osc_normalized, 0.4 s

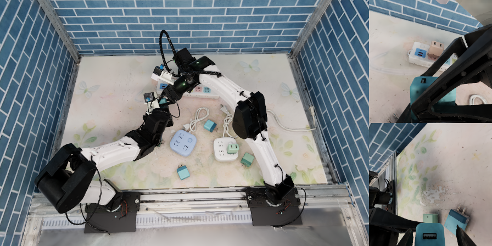R 361 119 145, -29 77 -57, 76 -18 -63, 47. L 336 115 136, 90 -13 -41, 0 -96 29, 40. Camera -131 50 901, 46 -3 -89, -3 -100 1

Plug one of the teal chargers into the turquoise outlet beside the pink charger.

[-0.001, 0.000, -0.003, 0.000, 0.000, 0.000, -0.01, 0.002, 0.002, 0.006, -0.007, -0.007, 0.008, 1.00]
